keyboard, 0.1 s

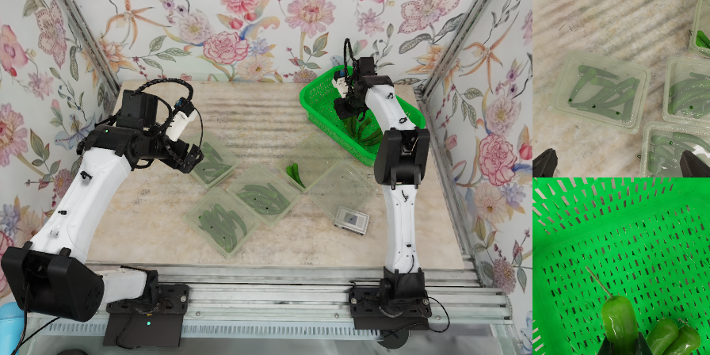R 260 829 745, -16 89 43, 93 -1 37, 15. L -193 656 468, 33 80 51, 83 1 -56, 90. Camera 885, 1 86 51, 100 -1 0

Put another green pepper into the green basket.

R> f3 q1 x1
